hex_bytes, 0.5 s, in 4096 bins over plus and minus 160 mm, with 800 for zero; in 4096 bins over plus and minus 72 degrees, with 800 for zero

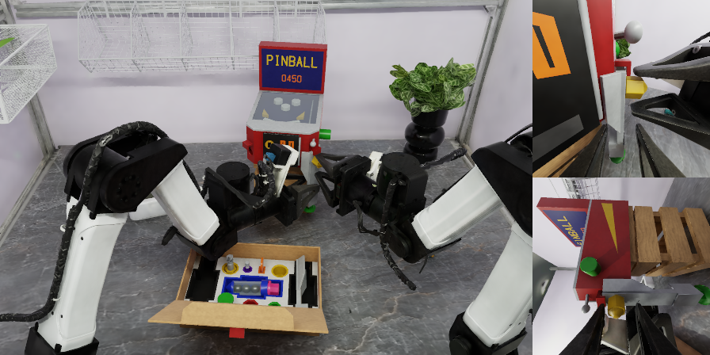R 105 491 717, -60 1 80, 2 100 0, 41. L 79 542 728, 81 3 58, 58 1 -81, 35. Camera 678, 0 58 81, 100 0 0

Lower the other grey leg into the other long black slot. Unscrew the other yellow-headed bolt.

8028058008008008008BE7F97FE83B7FF7FD7FD9C9
